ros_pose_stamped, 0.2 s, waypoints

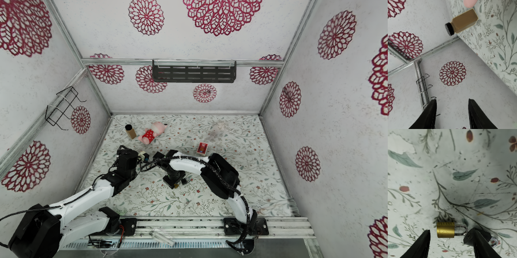R 206 33 31, -1 -1 -100, 75 -66 0, 53. L 306 300 185, 82 50 -26, -43 25 -87, 39. Camera -135 -57 878, 65 -1 -76, 0 -100 1
right_pose: {position: {x: 0.2065, y: 0.0332, z: 0.0305}, orientation: {x: 0.911, y: 0.413, z: -0.004, w: 0.004}}
right_gripper: {position: 0.0528}
left_pose: {position: {x: 0.3063, y: 0.3000, z: 0.1850}, orientation: {x: -0.589, y: 0.532, z: -0.172, w: 0.583}}
left_gripper: {position: 0.0392}

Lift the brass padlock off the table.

right_pose: {position: {x: 0.2075, y: 0.0339, z: 0.0185}, orientation: {x: 0.911, y: 0.413, z: -0.004, w: 0.003}}
right_gripper: {position: 0.0527}
left_pose: {position: {x: 0.3063, y: 0.2999, z: 0.1851}, orientation: {x: -0.590, y: 0.531, z: -0.173, w: 0.583}}
left_gripper: {position: 0.0393}
